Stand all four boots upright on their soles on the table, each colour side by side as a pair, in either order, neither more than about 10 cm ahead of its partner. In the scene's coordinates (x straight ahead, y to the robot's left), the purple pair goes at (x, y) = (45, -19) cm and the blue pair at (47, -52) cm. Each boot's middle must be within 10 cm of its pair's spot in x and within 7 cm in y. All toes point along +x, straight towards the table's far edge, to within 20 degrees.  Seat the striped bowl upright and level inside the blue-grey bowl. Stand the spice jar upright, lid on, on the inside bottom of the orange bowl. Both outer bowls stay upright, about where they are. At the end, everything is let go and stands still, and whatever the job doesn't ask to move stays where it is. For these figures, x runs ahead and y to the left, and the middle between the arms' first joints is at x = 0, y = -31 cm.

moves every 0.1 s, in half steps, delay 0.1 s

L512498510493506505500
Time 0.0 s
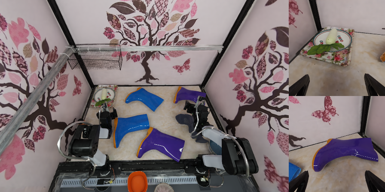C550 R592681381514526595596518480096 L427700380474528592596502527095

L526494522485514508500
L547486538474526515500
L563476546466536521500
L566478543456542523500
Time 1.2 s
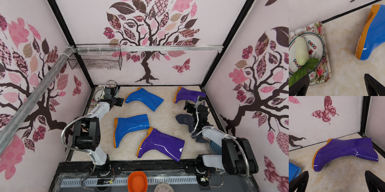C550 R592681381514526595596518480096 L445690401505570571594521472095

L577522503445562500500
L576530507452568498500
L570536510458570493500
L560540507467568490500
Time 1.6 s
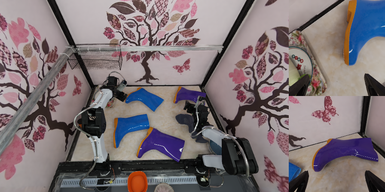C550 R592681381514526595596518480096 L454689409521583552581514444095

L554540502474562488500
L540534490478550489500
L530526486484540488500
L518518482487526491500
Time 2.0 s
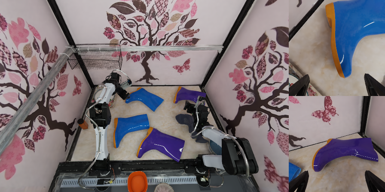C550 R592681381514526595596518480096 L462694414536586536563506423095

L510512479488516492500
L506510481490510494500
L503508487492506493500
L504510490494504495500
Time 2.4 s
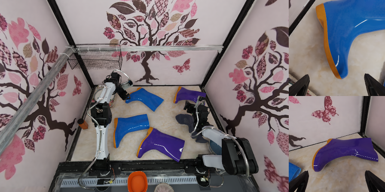C550 R592681381514526595596518480096 L463694413540586531557503418095

L502512491494504495500
L501512493493502496500
L501510493494502498500
L501506496
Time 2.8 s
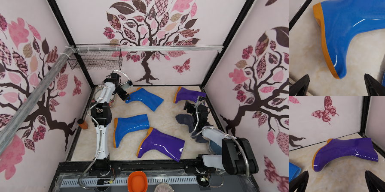C550 R592681381514526595596518480096 L463695412542586529556500417095

hold
L502494501
L500494500
L500494500
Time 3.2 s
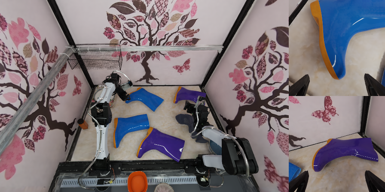C550 R592681381514526595596518480096 L463696412543586527556499417095

L502494501
L500496503
L500496503
L500494503
L500496503
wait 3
L510524506
L519546514
L529572522501498498500
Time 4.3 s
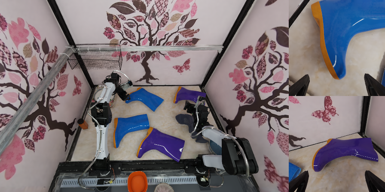C550 R592681381514526595596518480096 L463696412543586528556500417095

L536590526
L542596525
L534580524
L526564522
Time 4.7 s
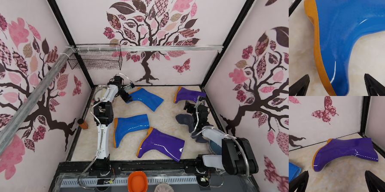C550 R592681381514526595596518480096 L468706415544585528555499417095

L518550518
L514546517
L515546513
L513546509
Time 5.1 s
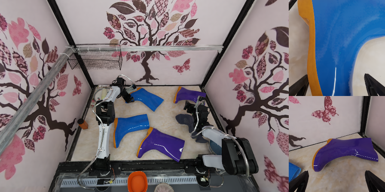C550 R592681381514526595596518480096 L471711418544585529555499417095

L513542509
L511536509
L511536509
L511534509
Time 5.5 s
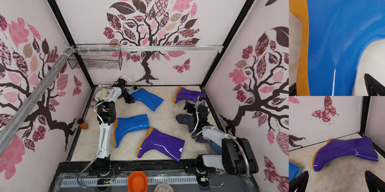C550 R592681381514526595596518480096 L472715418545585528555499417095

L509530508
L506524508
L505518507
L502516507
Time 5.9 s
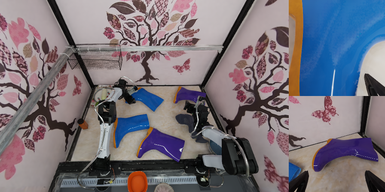C550 R592681381514526595596518480096 L473717419545585528555499417095

L502516507
L502516507
L502514504
L503512503
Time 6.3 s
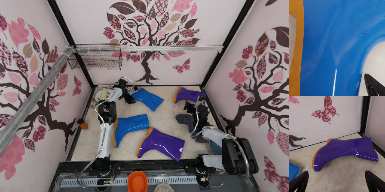C550 R592681381514526595596518480096 L473717419544585529556499417095

L503512503
L504512501
L504510501
L504510501
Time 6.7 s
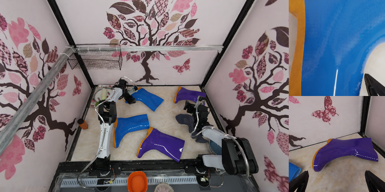C550 R592681381514526595596518480096 L473717419543586529557499418095

R490492494504492493490 L504510501500502500460
R482484487507482485490 L504510501500502500460
R466472476515468473494 L502510504502502501460
R452452467523458464500 L502510504503502500460
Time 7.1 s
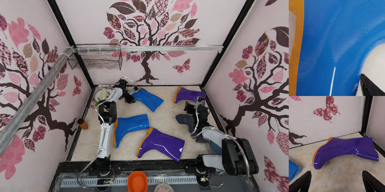C550 R591682380511527596598515485086 L473717419543586528557499418079

R439440463532452457500 L502510504501502498460
R436438464535450453500 L502510504
R432444460536448449500 L502490504
R429448457536448449500 L500470503
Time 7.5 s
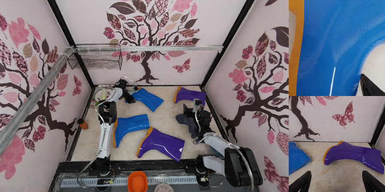C550 R584677374493516598600498508086 L473717419543586528557499418079

R426452454537450448500 L500434503
R424458453537450448500 L500400500
R426468452537450448500 L506370487503504503490
R423472449537450448500 L514352472506506502490
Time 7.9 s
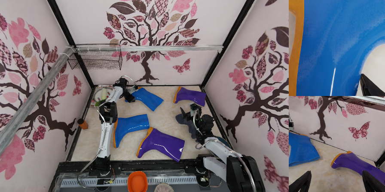C550 R575672367472505596592473529086 L473714420541587527557499418079

R421480448540450447500 L526356443503508505490
R421482445542450449500 L532368420501510511490
R425490446542452449500 L530362401501512514490
R425490446543452450500 L524342399510512513490
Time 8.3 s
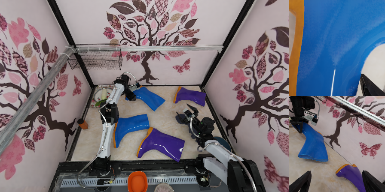C550 R565671361450500587574448543086 L476705414535591523555500416079

R428494446546452450500 L505336399514512512490
R429500447545452451500 L488344397515510510490
R431508448546452453500 L464372398510510506490
R432514450545450454500 L448398395505510504490
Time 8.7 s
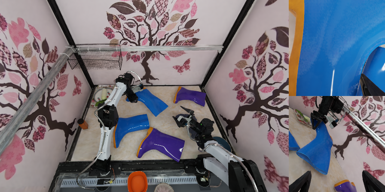C550 R556671354431499573549425544086 L479691399528594520549504413079

R433518452546450455500 L433424400501510493490
R434516454547450458500 L424440405500512482490
R434512457551448462500 L424448413506516468490
R435506459553448466500 L436450421513522458490
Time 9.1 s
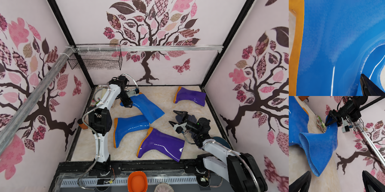C550 R547675348416503554521410538086 L468688384527596512546498411079

R436508461553446469500 L458448435524524454490
R437510459556446472500 L476446448528526453490
R445512463551450478500 L493444462528524458490
R452516464544454483500 L502442473529520464490
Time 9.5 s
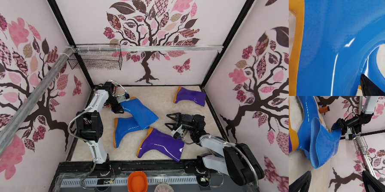C550 R537677343405506531499402518086 L456690374540591510541492409079

R464512469535462488500 L513440482525514471490
R474506475528470492500 L520440483521512476490
R483502483518480494500 L522436487518508479490
R491502489510488498500 L520438486515506479490
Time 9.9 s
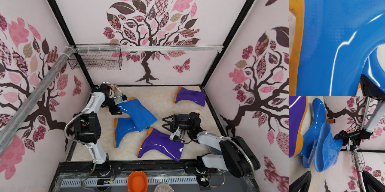C550 R532679340402508516492400501086 L454691373546588512536495407079

R494500495504492498500 L519440484513504479490
R494500498501494498500 L518440482511504481490
R494498498 L517446483510502482490
R496498499 L516458485507502485490
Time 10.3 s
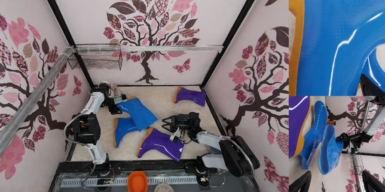C550 R532680339401509514491400497086 L455687373549586516534498406079

R496500499 L515476489502502489490
L509494492498502493490
L504504498
L500506500
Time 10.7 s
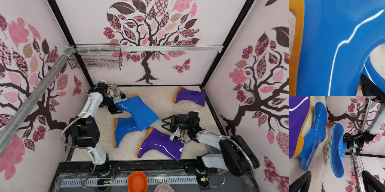C550 R531680339401509512491400497086 L457682371554583517533499406079

L499506502
L497506503
L497506503
L497506503
L500506503
L500506503
L500506503
L500506503
L500504503
hold
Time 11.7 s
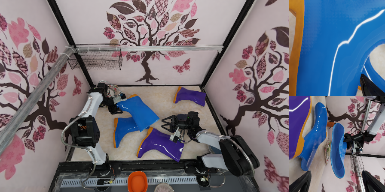C550 R531680339401509512490400498086 L457683371554583517533497406079

hold
hold
R471500491500504503500
R443502483499510504500
R451504487499512504500
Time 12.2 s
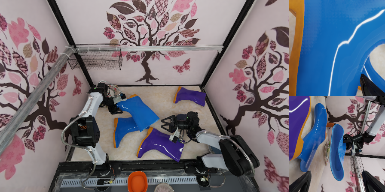C550 R528679337401509510491400497086 L457683371554583516533497406079

R451508508497516503500
R450508528497518503500
R439506531499514502500
R445496530500512503500
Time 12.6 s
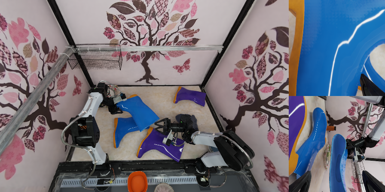C550 R518682335401509509491400499086 L457683371554583517533497406079

R457488532503514505500
R467490527502514504500
R470496522502512504500
R476494519502510504500
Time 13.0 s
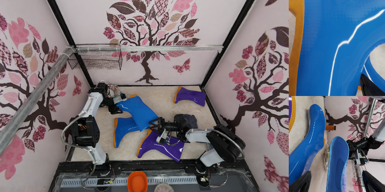C550 R510682337401509511491400499086 L457683371554583517533498406079

R480494520502510504500
R483494517500508503500
R484494515502508501500
R484496515502508501500
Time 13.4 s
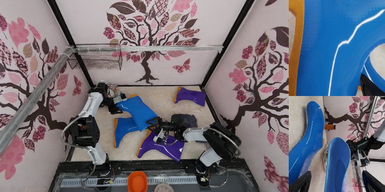C550 R506682338401508512491400498086 L457683371554583517533498406079

R485498514500506503500
R491502513499506502500
R497500513499506502500
R499494510500506503500
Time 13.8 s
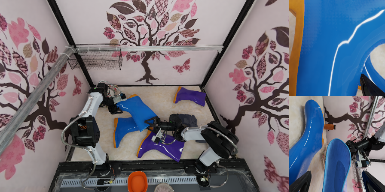C550 R504682339401509512491400498086 L457683371553583517533498406079

R501494508500506503500
R501494508500506503500
R501494508500506503500
R501494508
R500494506
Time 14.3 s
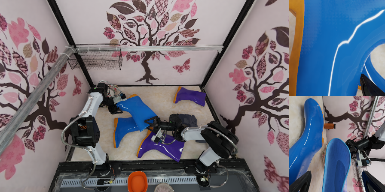C550 R504682339401509514491400499086 L457683371553583517533498406079

R500496503
hold
hold
hold
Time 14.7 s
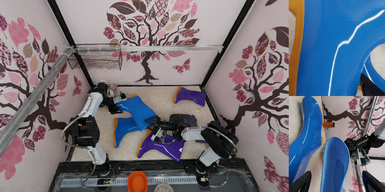C550 R504681340402507516492400499086 L457683371553583517534498406079

hold
hold
R500502500501500498460
R500502500501500498460
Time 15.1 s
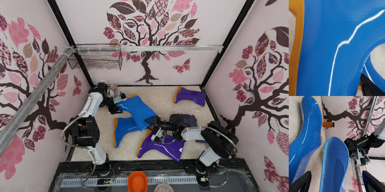C550 R504681340401507516493400498077 L457683371553583517534498406079

R500504500500500497460
R500504500500500497460
R500500500500498500460
R501502496497496500468 L506500502
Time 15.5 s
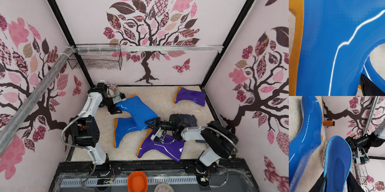C550 R504681340402508517492400497033 L456683371553583517535496407079

R501502496497496500468 L506500502
R501502496497496500468 L506500502
R501502496 L506500502
R500502494 L506500502
R500502494 L504500501
R500502494 L504500501
R500500494 L504500501
R498500493 L504500501
R500502494
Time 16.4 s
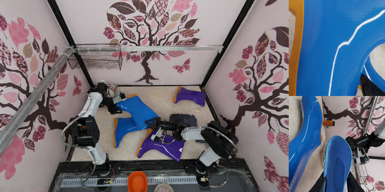C550 R504681341402508517492400497033 L456683371553583517535496407079

R498502496
R497502495
R497500495
R497500495
R498500496
R497500495 L502498501503502500517
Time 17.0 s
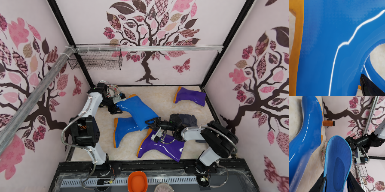C550 R504682341402508517492400497033 L456683371553583517535496407079

R498500496 L502498501503502500517
R498500496 L502498501503502500516
R497488500511502502490 L488504495490488502500
R500460513526508509490 L475508489485482505500
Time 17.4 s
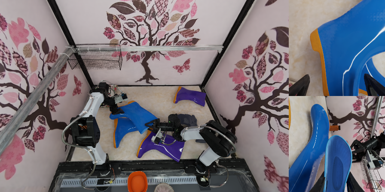C550 R504688338402515510486402511033 L460682372557580518526503403095

R502448523532512515490 L475508489485482505500
R503448524531512513490 L477508490485482505500
R503450521528510514490 L479508490488486505500
R503456515522508511490 L478490489490490505500
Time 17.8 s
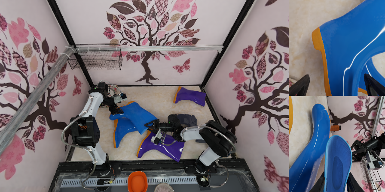C550 R504687338402514512486401507032 L458682372556581518530501405095

R502464510515504510490 L474472488495494503500
R502478504509502508490 L464444487
R502490501 L456426486
L465434483
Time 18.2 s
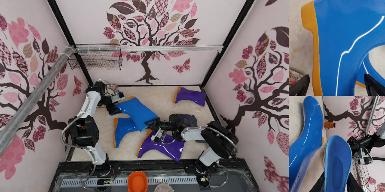C550 R504682339402508515492400498032 L453678371554582518536498407095

R512502508492506501490 L467438477499506502500
R523500517483512501490 L467440471494508500500
R526500519482514503490 L470450477496506499500
R536492531474522506490 L459474480494494500500
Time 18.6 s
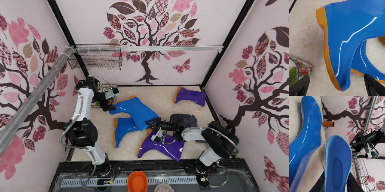C550 R505681340402507517493400499032 L446665369552582522537502407095

R544492541467530508490 L453502481489484501500
R550490549461534511490 L445510487490476502500
R552488556457538513490 L443510490493470502500
R546490560454538513490 L445510490497466503500
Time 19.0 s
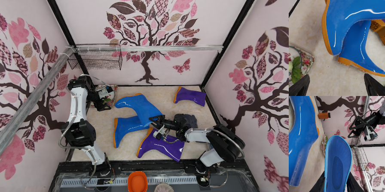C550 R511677345405504530499401510032 L438663367550583524546499411095

R540492561450538512490 L446506493500464506500
R532492564447538512490 L444504497503464505500
R526486570449538514490 L442506503503462505500
R519474579450540515490 L442510503503462505500
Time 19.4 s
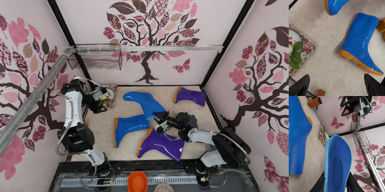C550 R517674353411505546509404528032 L430664363543585531562497422095

R517464581453542515490 L443512501503462505500
R517458581453542515490 L443512501506462505500
R518458577453542515490 L442510500506462505500
R524462571451542514490 L442512500506462505500
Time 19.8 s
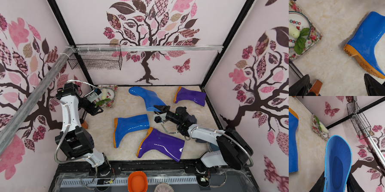C550 R519668363421509560522412542032 L422666361535586538577497436095

R528468566450542512490 L443512501506462505500
R536472560450542512490 L445514500506460505500
R540474555449542514490 L443512499509460505500
R543474551449544514490 L442512497509460505500
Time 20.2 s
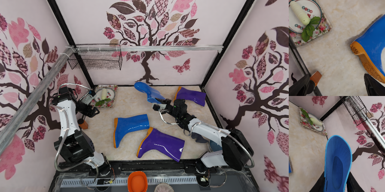C550 R521660372432517571536423552032 L414668358526586544588498453095

R546476545450544515490 L442510497510460506500
R547478541450544515490 L444512497509462505500
R547484538450544518490 L444514497509462505500
R547494535449544517490 L444514494509460505500
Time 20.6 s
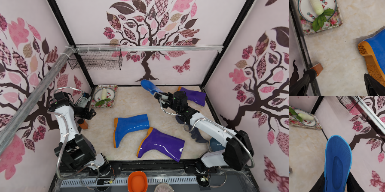C550 R526652379445526579551436557032 L407671354516586549596498472095

R545502536447544518490 L444516494510460506500
R542516534446542520490 L446516493510460506500
R541522532446544520490 L444516494510460506500
R540526527446544520490 L444520494510460506500
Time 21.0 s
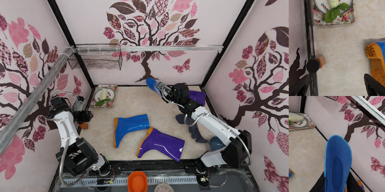C550 R531645384456534583568451555032 L401675350505585552600498492095

R539524526448544521490 L446522493510460506500
R540522521449546522490 L448528492510460504500
R541524520451548523490 L450528494510460504500
R544528517451548523490 L453534496509460505500
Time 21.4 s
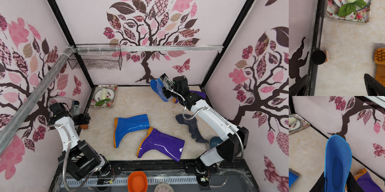C550 R534641388466544583581469549032 L396680346496585553599497513095

R544532514452550525490 L454538498509460508500
R543538511452550525490 L457532500508462509500
R543540508454552523490 L456522502509464511500
R543542505454552523490 L458508506510472513500
